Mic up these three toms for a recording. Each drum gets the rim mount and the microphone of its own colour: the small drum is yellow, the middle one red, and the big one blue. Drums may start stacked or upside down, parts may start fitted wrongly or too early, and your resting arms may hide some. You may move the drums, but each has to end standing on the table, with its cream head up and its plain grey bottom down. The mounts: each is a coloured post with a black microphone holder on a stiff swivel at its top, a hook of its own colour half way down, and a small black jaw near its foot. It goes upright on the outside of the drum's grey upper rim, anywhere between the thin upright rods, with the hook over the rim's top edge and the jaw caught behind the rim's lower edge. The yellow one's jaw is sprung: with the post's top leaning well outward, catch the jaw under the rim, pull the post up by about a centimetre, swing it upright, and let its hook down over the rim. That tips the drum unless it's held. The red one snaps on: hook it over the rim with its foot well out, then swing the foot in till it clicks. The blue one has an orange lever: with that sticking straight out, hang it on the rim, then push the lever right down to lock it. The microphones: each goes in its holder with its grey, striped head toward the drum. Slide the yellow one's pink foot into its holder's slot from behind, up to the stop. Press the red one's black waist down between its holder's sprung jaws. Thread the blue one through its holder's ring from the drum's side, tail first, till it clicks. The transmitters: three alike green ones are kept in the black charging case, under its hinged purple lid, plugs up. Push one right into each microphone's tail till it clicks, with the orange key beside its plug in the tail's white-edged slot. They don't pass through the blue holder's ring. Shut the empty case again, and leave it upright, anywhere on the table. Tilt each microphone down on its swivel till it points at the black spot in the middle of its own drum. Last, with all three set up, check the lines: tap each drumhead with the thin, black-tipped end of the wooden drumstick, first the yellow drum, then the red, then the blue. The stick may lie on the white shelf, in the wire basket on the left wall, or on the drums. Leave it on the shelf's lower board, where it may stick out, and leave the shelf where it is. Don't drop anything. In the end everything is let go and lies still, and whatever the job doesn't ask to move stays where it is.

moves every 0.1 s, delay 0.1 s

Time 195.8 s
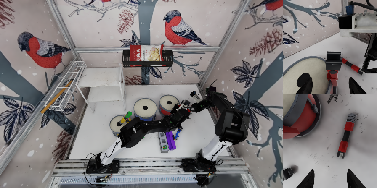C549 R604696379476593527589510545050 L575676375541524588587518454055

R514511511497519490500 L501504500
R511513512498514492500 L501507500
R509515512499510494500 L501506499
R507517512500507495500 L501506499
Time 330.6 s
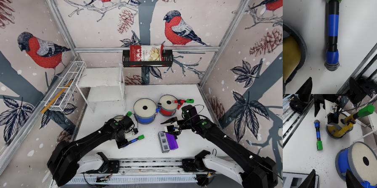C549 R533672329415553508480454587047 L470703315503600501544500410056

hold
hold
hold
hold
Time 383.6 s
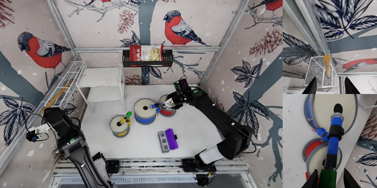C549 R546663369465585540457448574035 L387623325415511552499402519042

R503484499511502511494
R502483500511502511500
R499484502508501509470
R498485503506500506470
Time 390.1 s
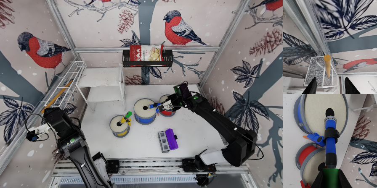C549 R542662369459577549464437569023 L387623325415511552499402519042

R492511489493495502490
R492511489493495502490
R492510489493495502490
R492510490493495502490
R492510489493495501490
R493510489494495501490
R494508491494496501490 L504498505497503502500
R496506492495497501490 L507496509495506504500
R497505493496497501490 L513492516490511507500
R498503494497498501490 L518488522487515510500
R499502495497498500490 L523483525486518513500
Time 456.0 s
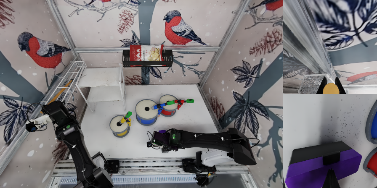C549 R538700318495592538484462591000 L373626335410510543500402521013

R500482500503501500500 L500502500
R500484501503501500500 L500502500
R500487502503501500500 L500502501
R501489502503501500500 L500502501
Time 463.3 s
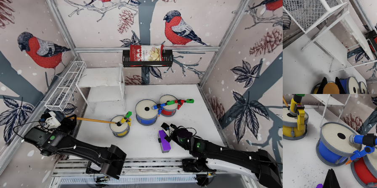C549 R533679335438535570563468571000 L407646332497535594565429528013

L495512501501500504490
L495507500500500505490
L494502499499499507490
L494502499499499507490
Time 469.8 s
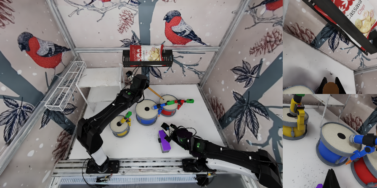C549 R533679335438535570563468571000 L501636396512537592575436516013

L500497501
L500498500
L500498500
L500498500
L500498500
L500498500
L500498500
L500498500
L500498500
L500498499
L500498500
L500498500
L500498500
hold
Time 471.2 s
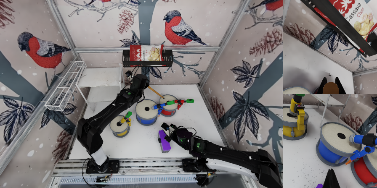C549 R533679335438535570563468571000 L501635396512536593574435516013

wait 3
L501512499
L502523499
L503535499
L503542498
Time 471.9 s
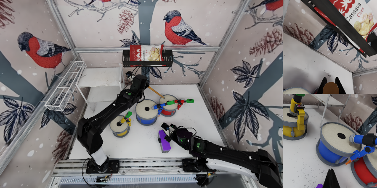C549 R533679335438535570563468571000 L501640397511537592575436516013

L503526498
L501519496
L500516495498501503490
L499516495497501503490
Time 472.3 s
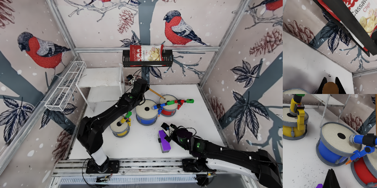C549 R533679335438535570563468571000 L502643398512533594572432514013

L498504495497501504490
L497493494497501504490
L492472492497500504490
L486454490497500503490
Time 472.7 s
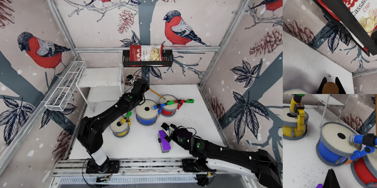C549 R533679335438535570563468571000 L502641397512535593574434515013

L475456485
L464471479499499501490
L455487474497499502490
L465495481497499502490
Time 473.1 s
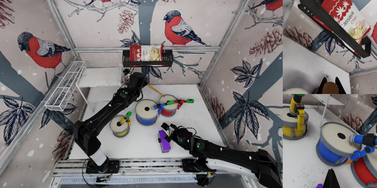C549 R533679335438535570563468571000 L495628393512533594573434515013

L467497481498499501490
L468501480
L460503477497499501490
L469498482
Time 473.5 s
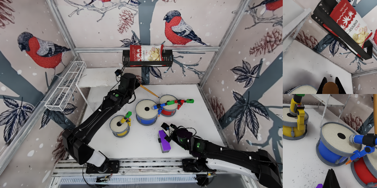C549 R533679335438535570563468571000 L485627387510535593574434517013

L469498480
L469505479
L461512477498500501490
L472507482
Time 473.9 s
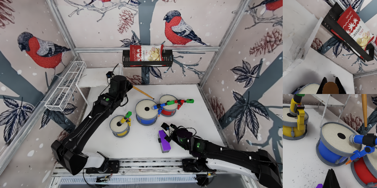C549 R533679335438535570563468571000 L474626382508535594573434518013

L473504481500500500490
L472506480
L463511478499500500490
L473507482
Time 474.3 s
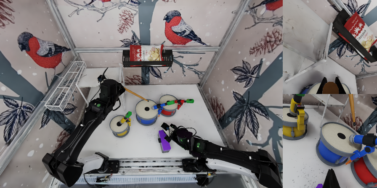C549 R533679335438535570562468571000 L463627376506534594573434519013

L478512483
L479522484499502499490
L478526486
L487527490
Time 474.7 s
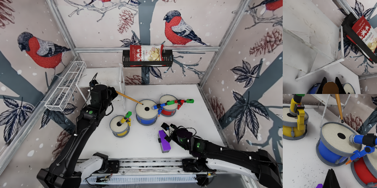C549 R533679335438535570562468571000 L454633370504536593572435523013

L498527496503503499490
L503532499503503499490
L501530502503502499490
L500519502
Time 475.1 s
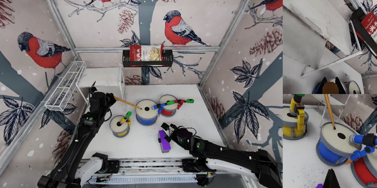C549 R533679335438535570562468571000 L454641369507533594571432519013

L499516501
L499514501
L498514500497500502490
L498503500497500502490
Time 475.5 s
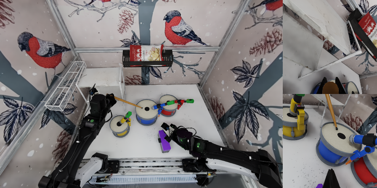C549 R533679335438535570562468571000 L454641369508531595571431517013

L498492500497500502490
L493472497498499501490
L488454493499497499490
L476457484502495496490
L468473477503493493490
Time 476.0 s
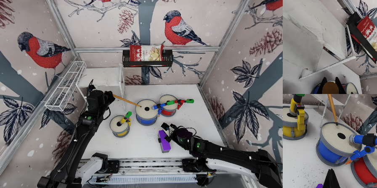C549 R533679335438535570562468571000 L450630369505530595571432518013

L463494472501493491490
L465501471502493489490
L468505473502494488490
L474506477502495488490
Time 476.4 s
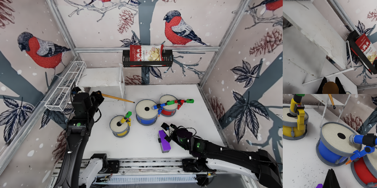C549 R533679335438535570562468571000 L435628360494526596564427524013

L475506477502494488490
L476506476502493488490
L477507476502492489490
L476507476502490489490
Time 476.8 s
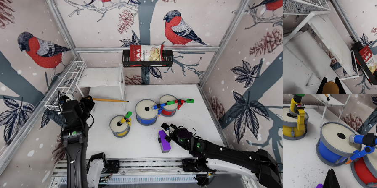C549 R533679335438535570562468571000 L424628351483524596554421529013

L476508475502489489490
L478508479502490490490
L477515480502489488490
L477519481504489487490
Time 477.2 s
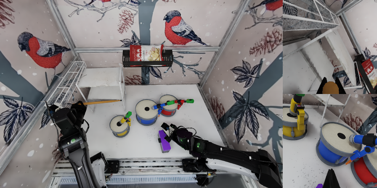C549 R533679335438535570562468571000 L414630343470523593544417534013

L482517485504491488490
L487522494507493486490
L492526502511495485490
L493526504511496486490
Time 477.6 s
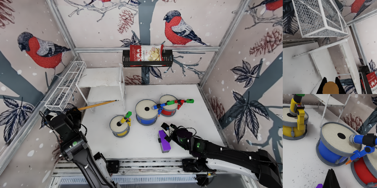C549 R533679335438535570562468571000 L408640339462526589529412538013

L490523507513494486490
L488517510516493487490
L489514510516493489490
L487514516515491488490
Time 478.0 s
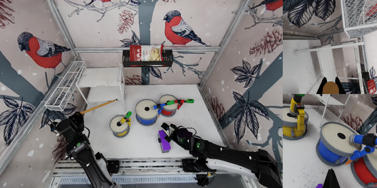C549 R533679335438535570562468571000 L405654341460527588512407534013

L487509523515491487490
L487506525514491488490
L484510527512489487490
L483508528513487486490
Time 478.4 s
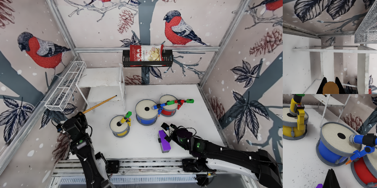C549 R533679335438535570562468571000 L402662349459527587497404529013

L484505527513488488490
L487505529514487489490
L491504531514487492490
L495497527515489495490
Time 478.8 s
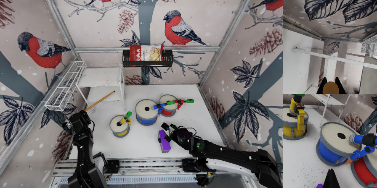C549 R533679335438535570562468571000 L400671357456531584484405527013

L496494525514489498490
L497490521514488501490
L500490521513490502490
L500490517512491502490
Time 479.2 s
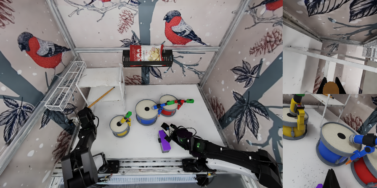C549 R533679335438535570562468571000 L402676367451528582481404521013

L496487509511492501490
L497487508510493501490
L498488508509494501490
L500491509508495500490
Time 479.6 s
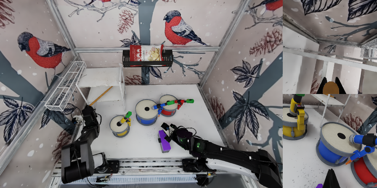C549 R533679335438535570562468571000 L402676371446523581483403516013

L500491509507495500490
L500489509508495500490
L500489510508496500490
L500489510507496500490
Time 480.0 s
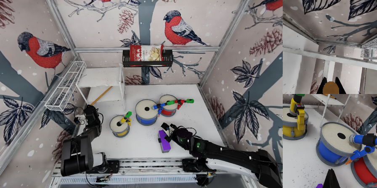C549 R533679335438535570562468571000 L403677373444522580483402515013

L499488508507497500490
L498487506506497500490
L498487504506498500490
L498487504506498500490
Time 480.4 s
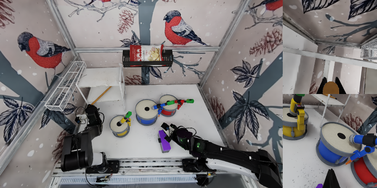C549 R533679335438535570562468571000 L403678373442520579484402514013

L499487505505498499490
L499487505505499499490
L499488504505499499490
L499493502503499499490
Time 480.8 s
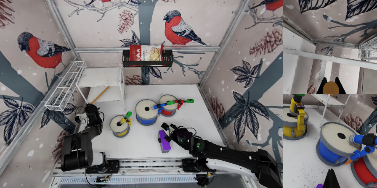C549 R533679335438535570562468571000 L403675375441518579484402510013

L500497501
L500498501
hold
hold
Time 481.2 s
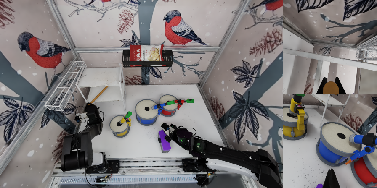C549 R533679335438535570562468571000 L403674375441517579483402509013

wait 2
L502505504
L503509508
L504511509
L502509506
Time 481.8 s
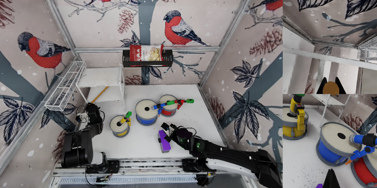C549 R533679335438535570562468571000 L404677377441519579483402511013

L500504503
L499503501
L500502500
L500502499
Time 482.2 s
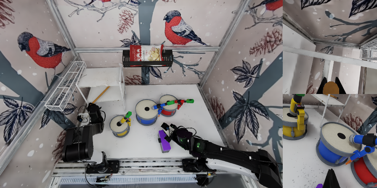C549 R533679335438535570562468571000 L404678378441517579483402509013

L501502498
L501503498
L501504498499500501532
L500504498499500501532
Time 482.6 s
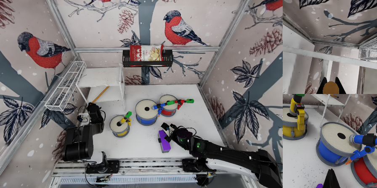C549 R533679335438535570562468571000 L404678378441516579484402508019

L500505497498500500524
L500507497
L501507497497500500500
L501507497
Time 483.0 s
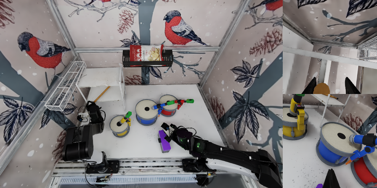C549 R533679335438535570562468571000 L404677378441515579484402507043

L500507497497500500500
L500506498
L500504499
L500503499
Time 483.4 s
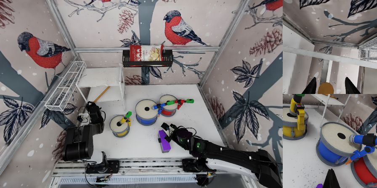C549 R533679335438535570562468571000 L404678378441516579484402508043

L507501490
L513498481
L517494476
L515488477
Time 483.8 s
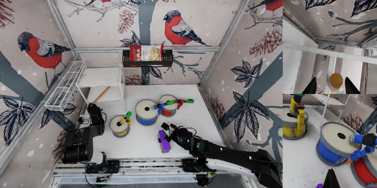C549 R533679335438535570562468571000 L408679373442518579484402511043

L511490481
L506496486
L504499488
L504499489
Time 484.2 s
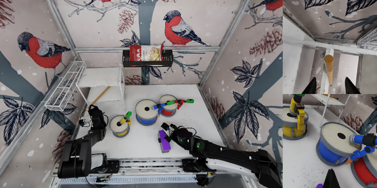C549 R533679335438535570562468571000 L411677368442517579485402510043

L505498490
L504496491
L504497491
L504498491
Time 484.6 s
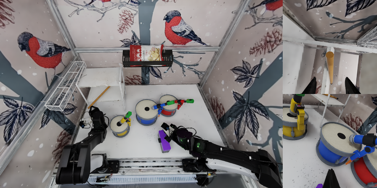C549 R533679335438535570562468571000 L413677366441517579485402510043

L504497491
L501498494
L500498496
L499500498
